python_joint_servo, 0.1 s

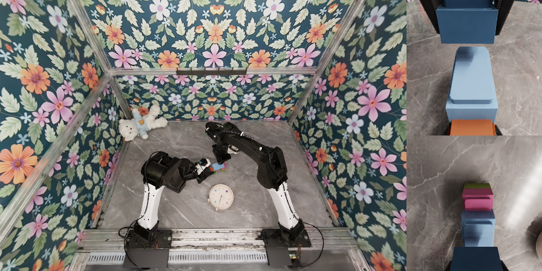R joints 38 131 121 -79 -1 108, 353 -29 102, -1 2 -100, -94 -34 0, 30. L joints -25 126 37 68 42 14, 333 19 26, 33 -90 -28, -94 -35 1, 31. Camera -118 62 886, 64 0 -77, -1 -100 0
right.servo_j([0.671, 2.284, 2.107, -1.380, -0.011, 1.888])
right.gripper.move(0.030)
left.servo_j([-0.442, 2.196, 0.641, 1.192, 0.727, 0.241])
left.gripper.move(0.031)

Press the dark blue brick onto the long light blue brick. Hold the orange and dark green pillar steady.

right.servo_j([0.680, 2.292, 2.091, -1.371, -0.009, 1.894])
right.gripper.move(0.000)
left.gripper.move(0.000)
